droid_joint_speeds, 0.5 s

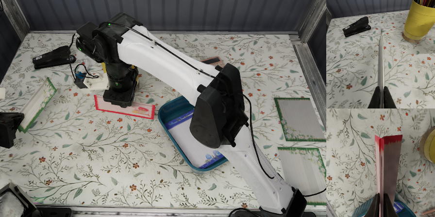R joints 54 138 143 -88 1 -28, 283 84 143, 6 7 -100, 99 -14 5, 6. L joints 45 45 24 -28 48 41, 234 359 143, 83 -23 -50, -26 -97 1, 4. Camera -129 -41 704, 57 3 -82, 2 -100 -2

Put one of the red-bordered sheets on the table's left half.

[0.02, 0.29, 0.02, 0.12, -0.01, -0.07, 1.00, 0.00, 0.00, 0.00, 0.00, 0.00, 0.00, 1.00]
